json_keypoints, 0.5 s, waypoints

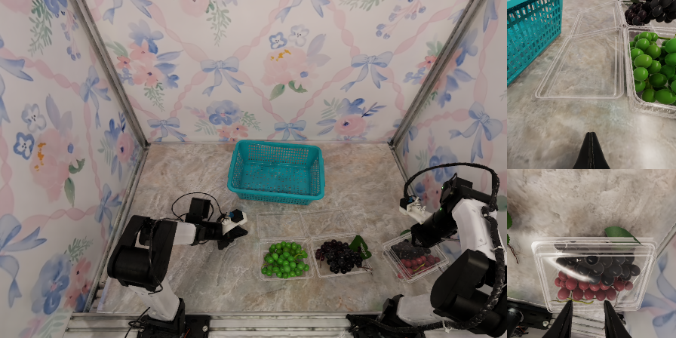R 214 -432 124, 4 -4 -100, 38 -92 5, 29. L 283 112 40, 16 -86 -48, -98 -19 1, 0. Camera -122 78 888, 63 0 -78, 0 -100 0
{"right": {"points": [209.2, -427.8, 244.0, 204.5, -409.4, 123.0, 223.1, -454.7, 125.4]}, "left": {"points": [262.8, 215.7, 96.7, 272.8, 110.1, 39.7, 292.4, 113.9, 39.4]}}

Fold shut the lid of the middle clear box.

{"right": {"points": [319.2, -306.5, 234.0, 308.6, -282.1, 114.3, 317.6, -331.2, 113.9]}, "left": {"points": [262.5, 215.6, 97.5, 272.8, 110.2, 40.2, 292.4, 114.2, 40.0]}}
